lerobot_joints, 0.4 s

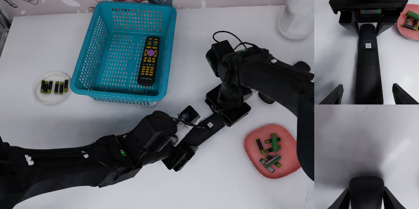R joints 22 119 84 -55 1 73, 352 -165 18, -2 0 -100, -78 -62 1, 47. L joints -53 101 48 13 -1 -2, 268 -54 58, 46 -59 -67, -78 -62 1, 71. Camera 10 -15 724, 47 4 -88, 3 -100 -3
{"right_j1.pos": 22.0, "right_j2.pos": 118.9, "right_j3.pos": 84.0, "right_j4.pos": -55.1, "right_j5.pos": 0.8, "right_j6.pos": 72.7, "right_grip.pos": 54, "left_j1.pos": -52.8, "left_j2.pos": 101.5, "left_j3.pos": 47.9, "left_j4.pos": 12.6, "left_j5.pos": -1.1, "left_j6.pos": -1.6, "left_grip.pos": 82}

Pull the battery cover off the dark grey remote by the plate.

{"right_j1.pos": 22.0, "right_j2.pos": 119.2, "right_j3.pos": 83.8, "right_j4.pos": -54.2, "right_j5.pos": 0.8, "right_j6.pos": 72.6, "right_grip.pos": 2, "left_j1.pos": -52.8, "left_j2.pos": 101.5, "left_j3.pos": 47.9, "left_j4.pos": 12.6, "left_j5.pos": -1.1, "left_j6.pos": -1.6, "left_grip.pos": 83}
